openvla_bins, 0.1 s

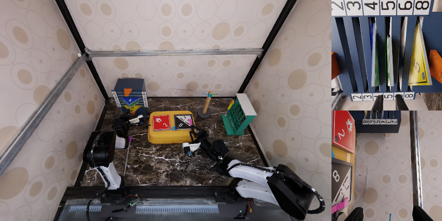R 150 114 782, -54 -64 54, -1 -64 -77, 55. L -250 7 930, 2 -75 66, 1 66 75, 17. Camera 879, -1 -64 -77

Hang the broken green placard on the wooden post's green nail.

128 128 128 128 128 128 148 128 125 134 126 128 128 45
